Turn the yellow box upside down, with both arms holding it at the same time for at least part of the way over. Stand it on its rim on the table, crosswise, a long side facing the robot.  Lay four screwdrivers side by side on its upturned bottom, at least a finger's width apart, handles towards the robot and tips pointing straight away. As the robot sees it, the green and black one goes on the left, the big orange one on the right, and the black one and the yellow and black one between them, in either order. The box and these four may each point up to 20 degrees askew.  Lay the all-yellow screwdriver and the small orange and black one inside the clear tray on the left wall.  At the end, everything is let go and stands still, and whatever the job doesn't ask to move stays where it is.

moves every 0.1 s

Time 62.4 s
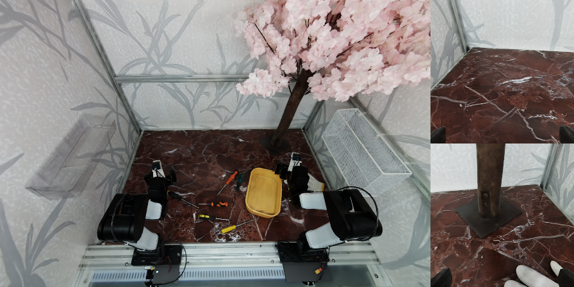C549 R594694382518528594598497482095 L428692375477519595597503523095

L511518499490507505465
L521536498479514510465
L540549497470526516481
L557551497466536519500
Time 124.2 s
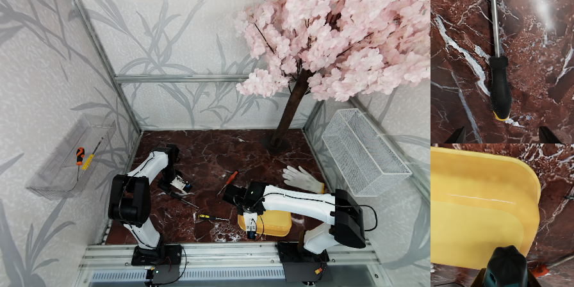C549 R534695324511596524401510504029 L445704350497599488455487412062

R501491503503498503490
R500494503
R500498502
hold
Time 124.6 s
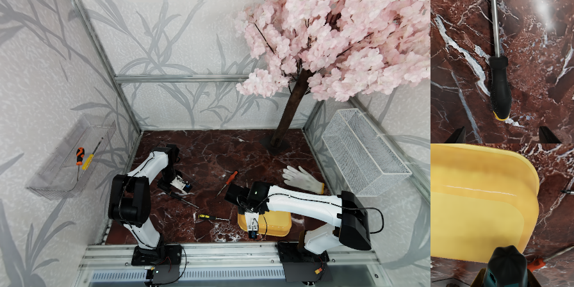C549 R534693325508596526400508502029 L445704350497599488455487412062

hold
hold
R497510501500501501490 L501509507503500499500
R495519501501501502490 L501518513506499499500
R499523499500501501490 L500529508504499499500
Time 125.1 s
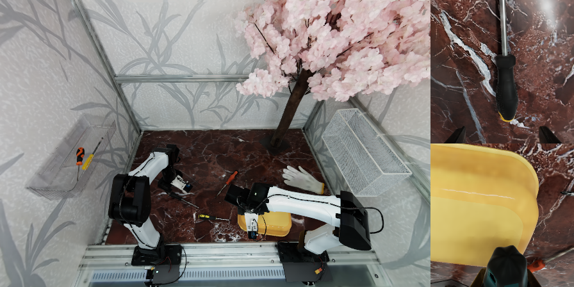C549 R534696325507596527400507502029 L445707351497599490455490411062

R502522498500501499490 L499535500501499499500
R501514499 L498532495499498500500
R499508500 L499526494
R498505500 L500517496500499500500
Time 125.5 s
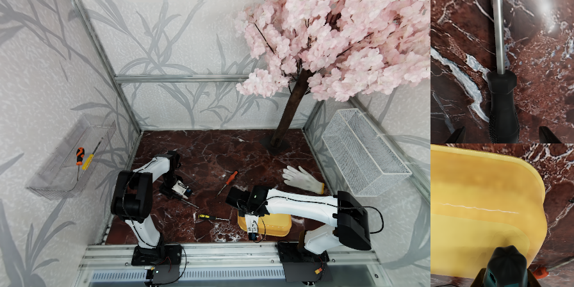C549 R535699325507596527400507502029 L444716349497599488456488411062

R499505500 L500512497
R500505499 L500507499
R500505499 L500505498
R501504499499501499521 L500503498
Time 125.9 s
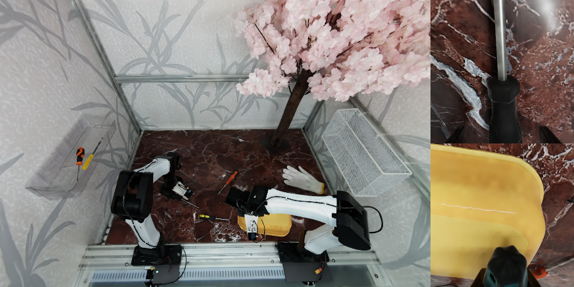C549 R535699325507596527400507502031 L444718349497599489456489411062

R501503499499501499521 L500503497
R501502499499501499515 L500503497
R501502499 L499503497
R501502499 L499502497
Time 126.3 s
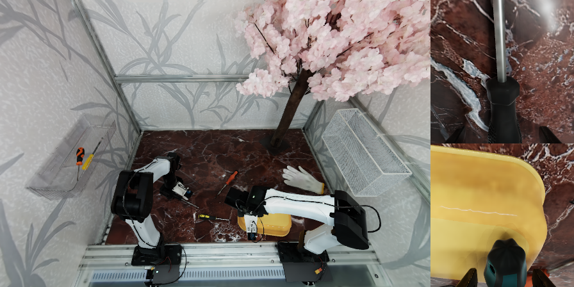C549 R535700325508596527400508503049 L444718349497599489456489411062

R500500499 L500501498
R504500497499500499500 L500501499499499500477
R507500496498500497500 L500500500499500500477
R512493493497501495500 L500500500499500500463
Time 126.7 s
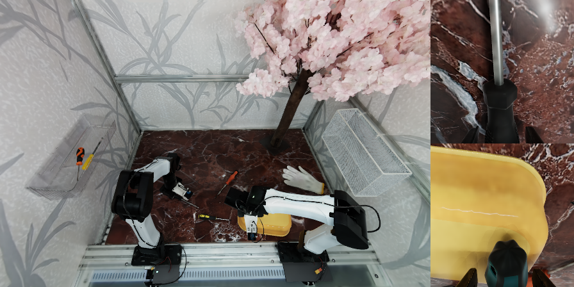C549 R535700325509596527400509504049 L444719348497599488457488411034

R516486490496501493500 L500499500500500500475
R504468492498503499500 L500498496498500500487
R489452496501505506500 L499497492496500500491
R488455503502515512500 L499488486493500500491
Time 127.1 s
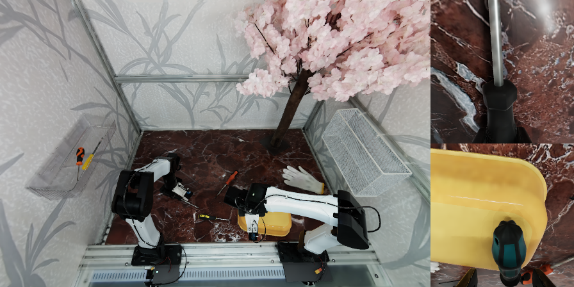C549 R535693324511596526401509507049 L444719347497599486457486411025

R496466507501525515500 L498479481490500501490
R514481515499540517500 L500460492495495501490
R523487524498552519500 L502444505502490501490
R529487531499561523500 L511442513507480502490
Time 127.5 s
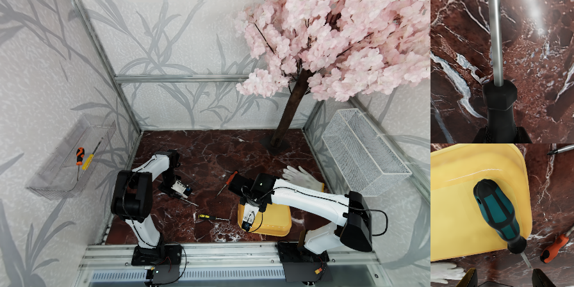C549 R539687330507597524411495544049 L444710348497598483462483409025

R531488532500565525500 L519447514508471503490
R533489531501567526500 L538461513506462504490
R533490530502568527500 L554472514504456504490
R534490528502569527500 L570478514504451503490
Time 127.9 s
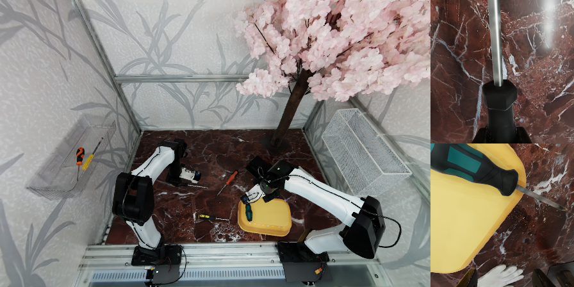C549 R553685340503597522462480590049 L455698355496600492494492401025

R535489527503569528500 L578483513504447502490
R536488525505569529500 L584483505505445500490
R537488523506569529500 L587482500505443499490
R538487521507569529500 L588482491505443498490
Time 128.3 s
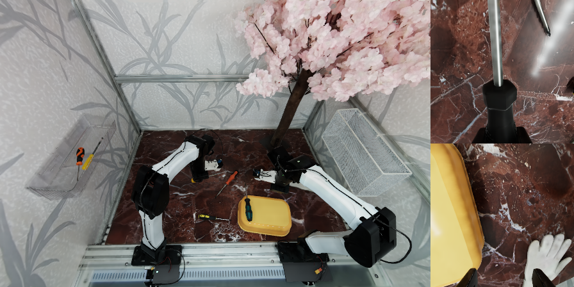C549 R568684347498597526536477590049 L482693358497600497539498408025

R539486521508568529500 L588484485504443497490
R542485518509567528500 L586486475502444496490
R544484516511565527500 L584487469502444495490
R541484512512557524500 L580488461501445495490
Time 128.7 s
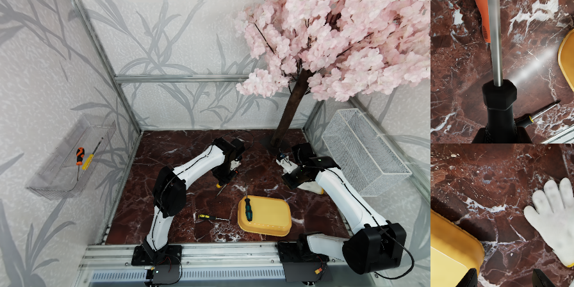C549 R584682350498594533589487543049 L510690351501600500577499437025

R539485510512549520500 L577489456500446495490
R527487508511535515500 L576490450499450493490
R518489508510524511500 L574490446499453492490
R507490508508513507500 L567495447499462490490
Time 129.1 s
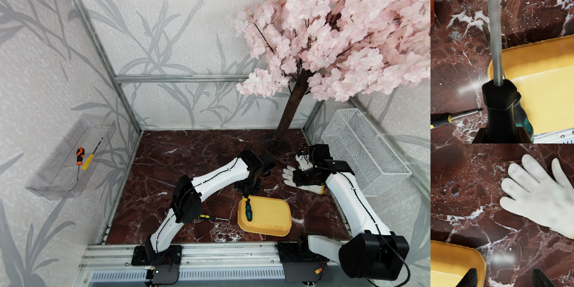C549 R594680349501593537600496508049 L533688337506600502595495470025

R502491508508507505500 L562498450499470490490
R500491509507503504500 L541508463499479493490
R500491509507501503500 L528515474499485496490
R500490509507501502500 L512516486499490498490
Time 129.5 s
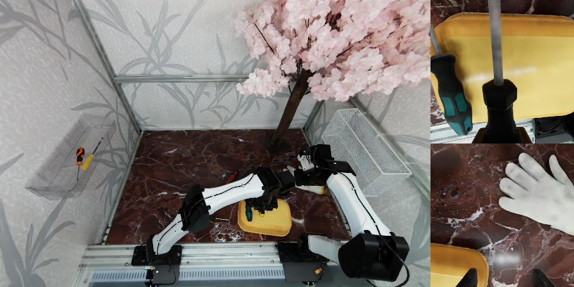C549 R594680350500593538600499503049 L547691321510599501599490493025

R500490509507501502500 L504515495500494500490
R500491508507500501500 L503508499501497499490
R500493506505500501500 L506501500502499497490
R500496504 L507497501502500497490
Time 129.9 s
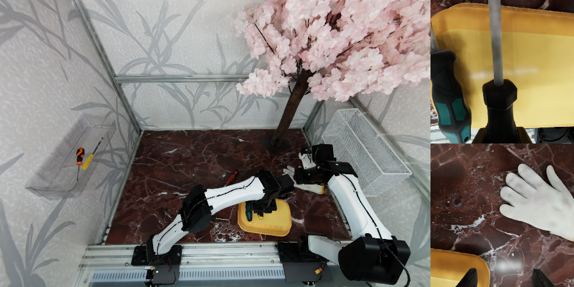C549 R594678351499590543600500502049 L547695320508600500600492497025

L506496500502500497490
L506495500502500497490
L506495500502500497490
L505495501502500497490
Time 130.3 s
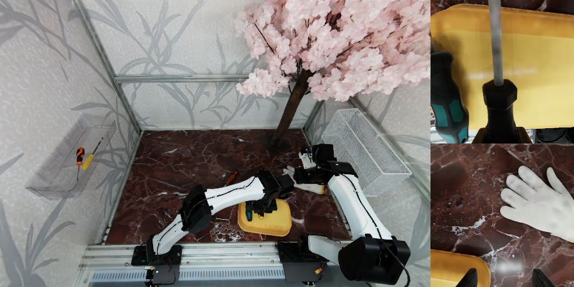C549 R594678352499590544600500502049 L547695320509600501600491497025

L503495501
L502495502
L500496501
L499496501
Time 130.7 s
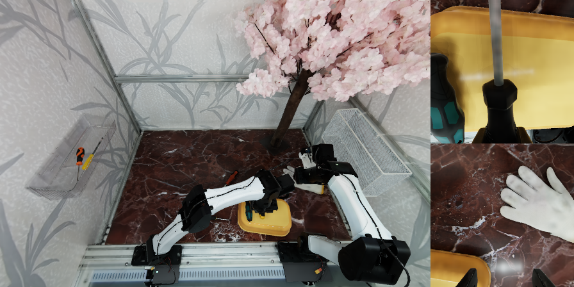C549 R594678352499590543600500502049 L548695321510599501599490498025

L499496501
L499496501
L499496500
L499496500
L499496500
L500498500
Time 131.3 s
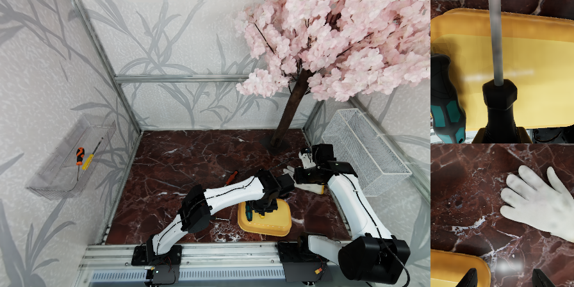C549 R594678352499590543600501502049 L548694321511599502599489498025

hold
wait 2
L505506500500501499490
L510511501501501497490
L509518499500502498490
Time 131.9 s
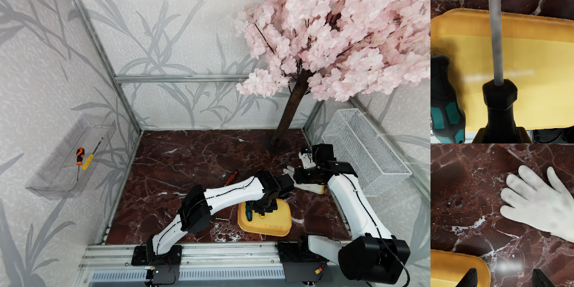C549 R594678352499590543600501502049 L548695321511599502599489498025

L506522497
L504518496500502500490
L503513496
L505504498
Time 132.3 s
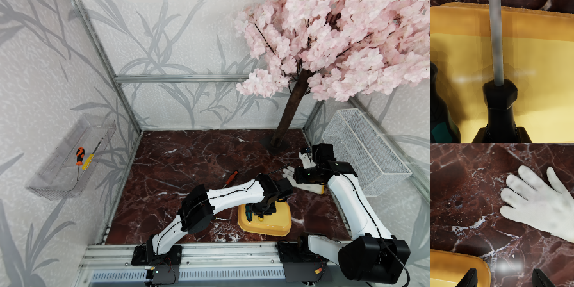C549 R594678352499590543600500502049 L548701320510599502599490497025

L504502499
L504500499
L503500499
L502500499
L502500499
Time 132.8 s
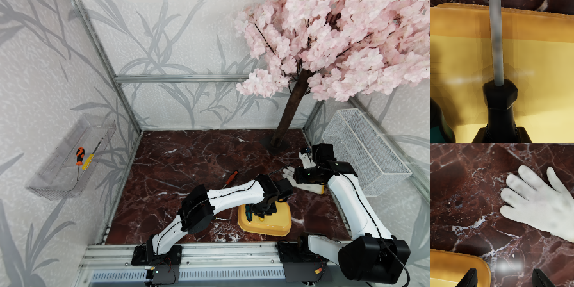C549 R594678352499590543600501502049 L549701320511599502599489497025

R500500499500498499500 L502500499500501499522
R500501498499497498500 L501501499499501500522
R497501499498489495517 L497501498499501502515
R494500501496481493517 L492501496498501504500
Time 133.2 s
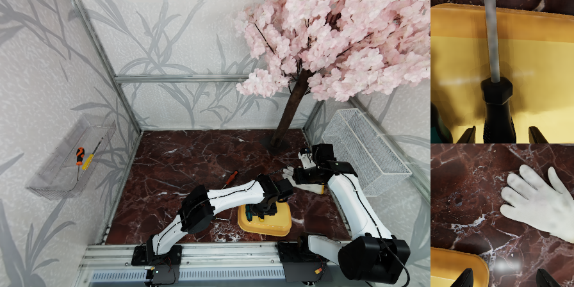C549 R594678351498591542600499507060 L549701320512599502599488496045

R484497511494468489510 L486495495497501507500
R476495518492457486500 L482488493496501509500
R463496527491445484500 L494469497499506503500
R457498531490438483500 L506456501501510496500
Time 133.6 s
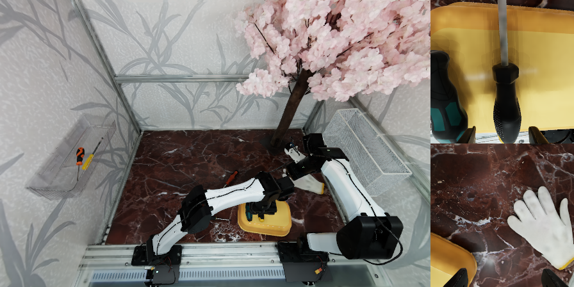C549 R587676360494594534588489547066 L548694320511599502599489494045

R450503530490434483500 L501464507502522495515
R446508528490432483500 L490480511502533498515
R442514521490431484500 L464497517502544503509
R441517518490430484500 L447501525502552503500
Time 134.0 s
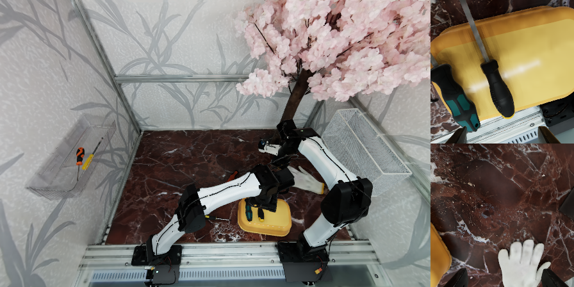C549 R569677373490597522537483591066 L544687322514599502592488463060

R438523511490430485500 L431501529502557501500
R437527507489430486500 L430498528502561496500
R434533501490432487500 L431503517502564493500
R432536499491434488500 L433509509502567492500
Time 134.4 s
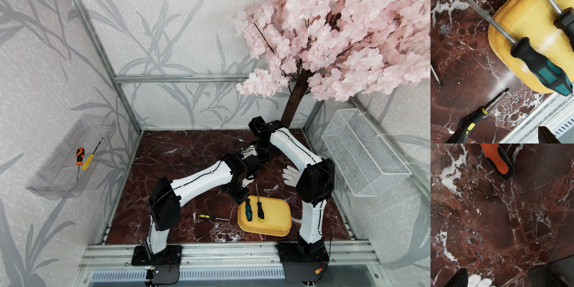C549 R546684381492599510469488594066 L517687331511599496561490421060

R436541495493443490500 L434516500502565491500
R441543494494451492500 L436519496503561489500
R461543489493465493500 L444525490502551489500
R477542486493476494500 L452528487502542489500
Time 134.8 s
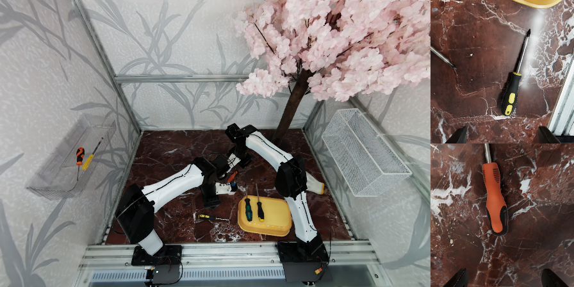C549 R527695382495600504431493572066 L495692329512599492518489402060

R493532485493486494500 L469531485500530491500
R502524487494493495500 L480534484497520494500
R504519488495496496500 L494526488496512495500
R504518487495497496500 L501518492496507496500
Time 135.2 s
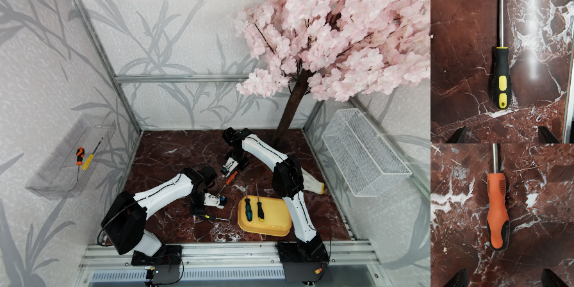C549 R525701381497600501424497565066 L484702323512599488492489401060

R504514488495498496500 L505508497497503495500
R503511490496498497500 L506504498497501496500
R503510490496498497500 L504503497496500496500
R503510490496498497500 L504502496495500497500
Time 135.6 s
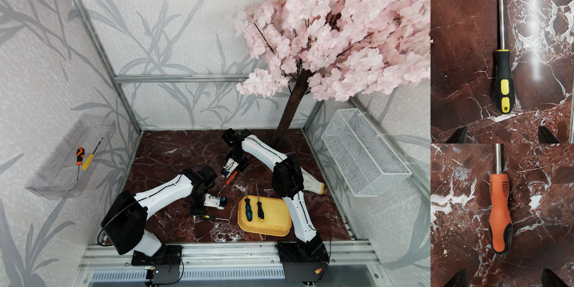C549 R525702380497600500424498565066 L484703323513598489490490401060

R503508490496499497500 L503503496495500497500
R503506493497499498500 L503502496495499497500
R502504495497500498500 L502503497496499498500
R501503495 L501503497497499499500
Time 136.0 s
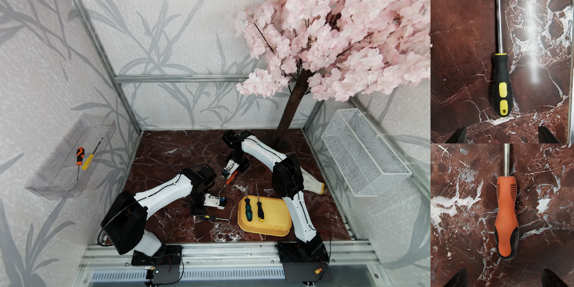C549 R526703379499600498423500564066 L485703323516598487490488401060

R501502496 L500503498
L500503499
L499502500
R498498501 L499502500
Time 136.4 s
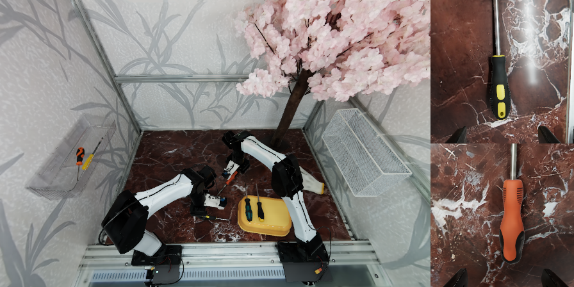C549 R527704378500600496423503564066 L485704322516598485490487401060

R499498502
R498498502
R499498502
R499499501
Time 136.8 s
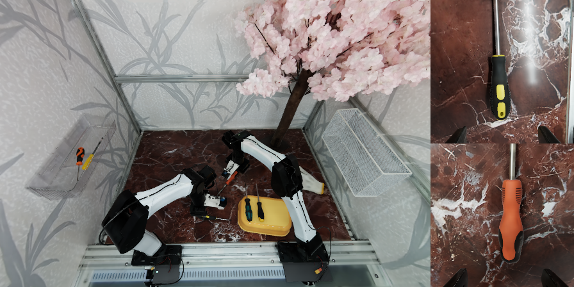C549 R526704378500600497423502564066 L485704322516598485490487401060

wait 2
R494502506503499502500
R489504511505498503500
R487515510504497503500
R488527508503497502500
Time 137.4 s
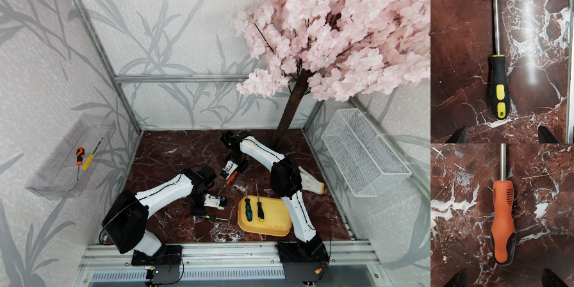C549 R524706380499600499423500563066 L485704322516598485490487401060

R493532504501498501500
R499534499499498499500
R502528497
R503522496499499499500
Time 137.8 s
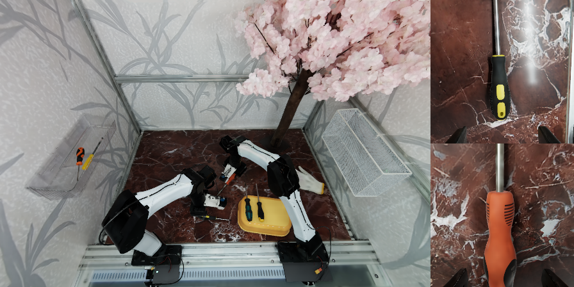C549 R524714379500600497422501563066 L485704322516598485490487401060

R502515498
R501509499
R500506500
R501506499
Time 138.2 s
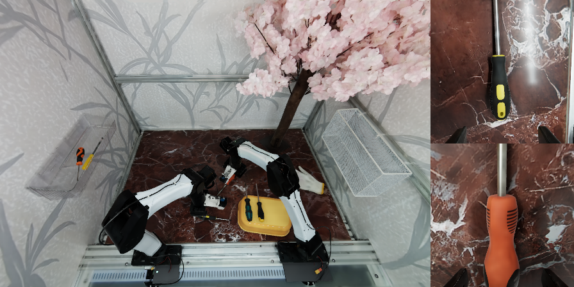C549 R524716379499600498422501563066 L485704322516598485490487401060

R501506500
R500506501500499500500
R501508499
R502511498
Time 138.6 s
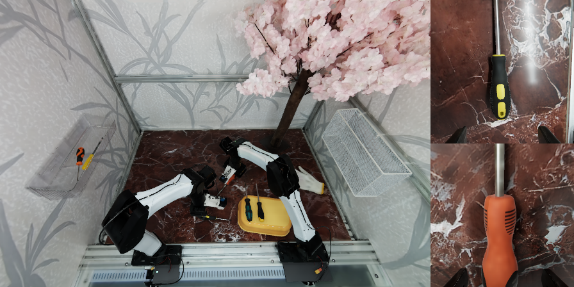C549 R524717379499600498422501563066 L485704322516598485490487401060

R502510497
R502506498
R500503500
hold
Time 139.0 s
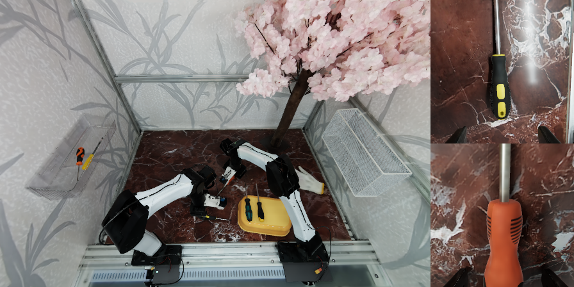C549 R524718379500600498422501563066 L485704322516598485490487401060

R501501500500499500477
R501501499499499500477
R501501499499499500487
hold
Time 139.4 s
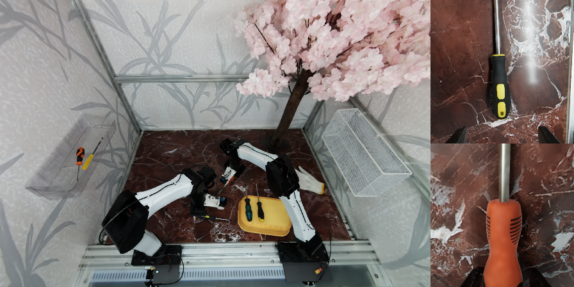C549 R524718379499600498422501562043 L485704322516598485490487401060

hold
hold
R501501499499500500475
R501501499499500500475
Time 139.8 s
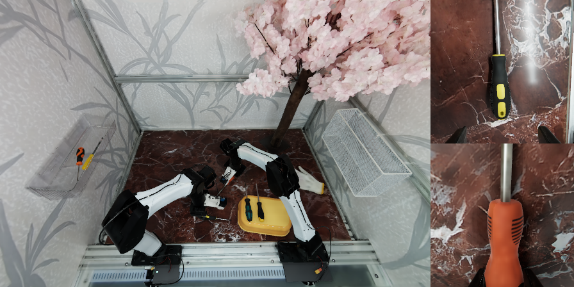C549 R524718379500600498422501562031 L485704322516598485490487401060

R500501499499500500487
R500501499500500500490
R500501499500500500490
R500501500500500500490
R503501496498500499490
R505501493497500498490
R508492488494500496490
R511484483492500494490
R507463489495504496490
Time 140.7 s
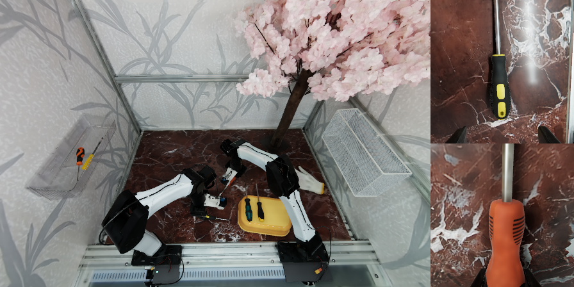C549 R526717376503600493422507562030 L485704322516598485490487401060

R498443502501508500490
R499436506505519503490
R505438500506530503490
R523443481502544501490
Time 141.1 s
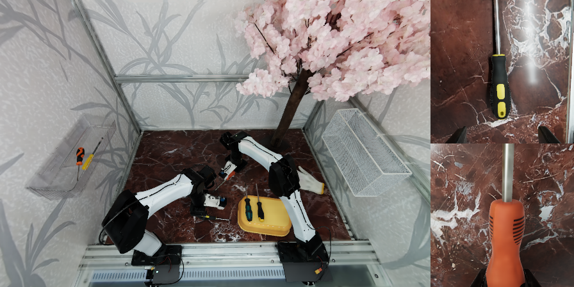C549 R525705377501600495432505573030 L485704322516598485490487401060

R533438471503555501490
R545434461504564501490
R550435457505570501490
R552444452505574501490
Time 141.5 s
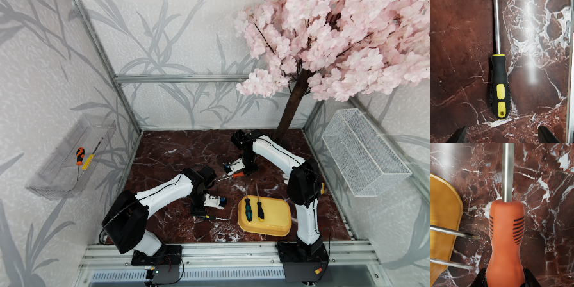C549 R539690363501600495482505598030 L485704322516598485490487401060

R551454449504575501490
R550465445504576501490
R549472444504576501490
R547481442505576501490
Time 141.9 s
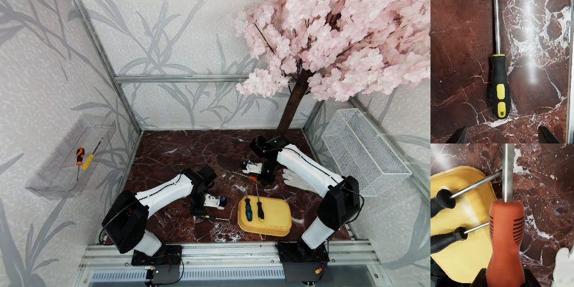C549 R556681344501600496550503587030 L485704322516598485490487401060

R545488442505576501490
R541497444506573501490
R538504447506570502490
R530513456507560503490
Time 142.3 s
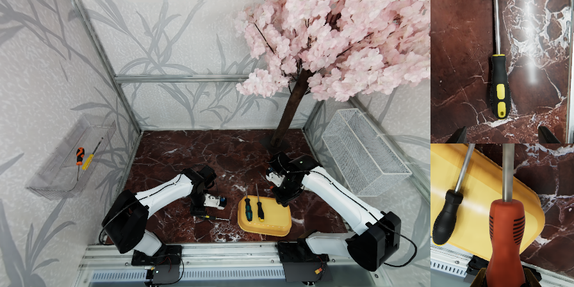C549 R569683323501600498593500538030 L485704322516598485490487401060

R525519465508551503490
R517523477506536502490
R512526486505526502490
R505519497505516502490
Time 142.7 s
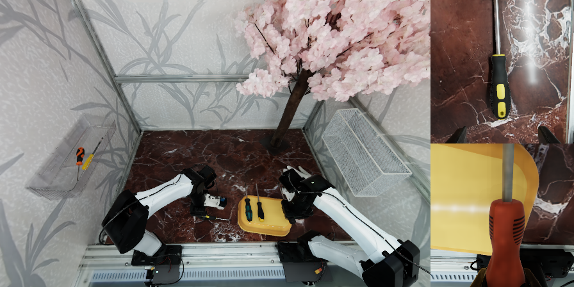C549 R576692311502600496600498505030 L485704322516598485490487401060

R501512503506510502490
R498502509507507502490
R498498510508505502490
R498496510507504502490
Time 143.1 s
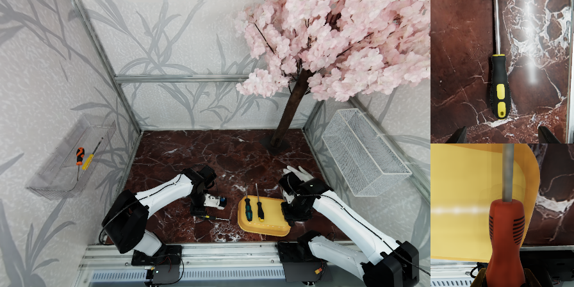C549 R576695311501600496600499501030 L485704322516598485490487401060

R498496509507504502490
R499496508507503502490
R499496508506503502490
R499497507505503501490
